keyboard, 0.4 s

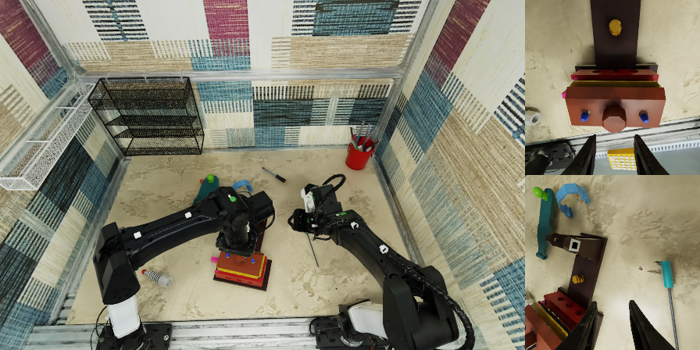R 96 761 424, -45 78 43, 89 46 9, 35. L -78 725 307, -2 100 -1, 98 1 -22, 38. Camera 881, -1 77 63, 100 2 0

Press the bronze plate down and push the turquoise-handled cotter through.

R> d29 f23 s22 i8 l8 x1 L> x1
